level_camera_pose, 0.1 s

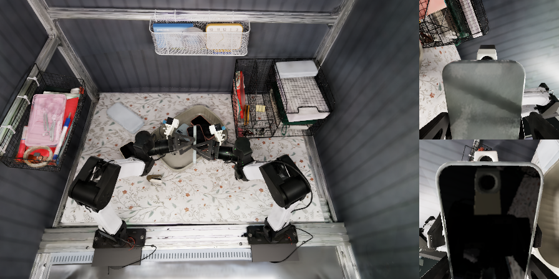R -38 801 418, -99 -4 13, 0 95 32, 74. L -56 788 442, 98 -4 17, 2 -95 -32, 88. Camera 992, 2 87 50, 100 -2 0
R491700355401496513500595532074 L486697360598496517502405468088

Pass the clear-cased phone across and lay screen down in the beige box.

R491700355401496513500595532033 L487698361598497518502405468088
